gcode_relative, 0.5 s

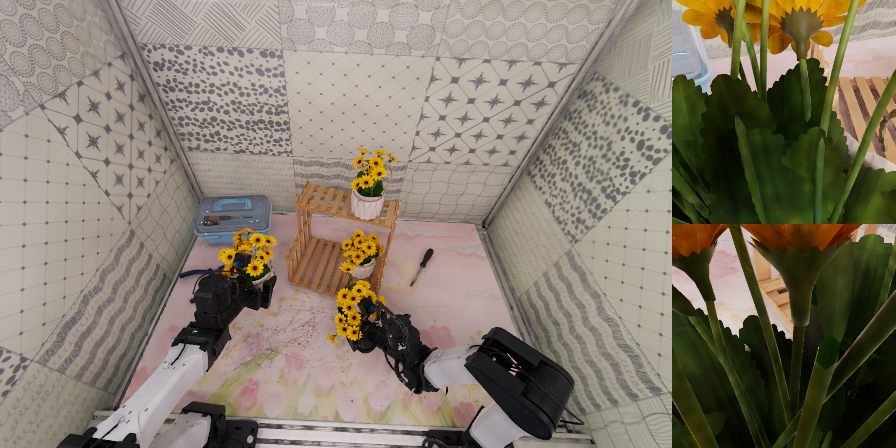R 280 -20 82, 63 69 -35, 73 -68 -1, 87. L 342 246 178, 89 -27 -38, -28 -96 2, 89. Camera -59 39 857, 67 0 -75, 4 -100 3

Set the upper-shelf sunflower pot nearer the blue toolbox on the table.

T1 G91 G1 X-20.0 Y-25.8 Z-11.5 A0.0 B0.5 C2.1 S69.8
T2 G91 G1 X-7.7 Y13.7 Z-57.3 A-0.1 B0.0 C0.7 S70.2
